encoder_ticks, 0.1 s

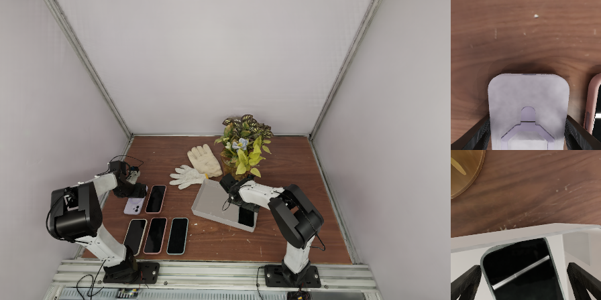R joints 38 103 60 -41 24 60, 294 -152 29, 32 -25 -91, -39 -91 12, 94. L joints 16 100 55 -30 4 16, 335 393 20, 26 1 -96, 0 -100 -1, 76. Camera -111 -77 880, 65 3 -76, 2 -100 -2
2484,3222,2729,1584,2317,2726,94,2232,3187,2674,1708,2094,2228,76

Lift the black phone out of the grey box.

2482,3242,2729,1602,2317,2723,94,2230,3190,2673,1695,2089,2228,36
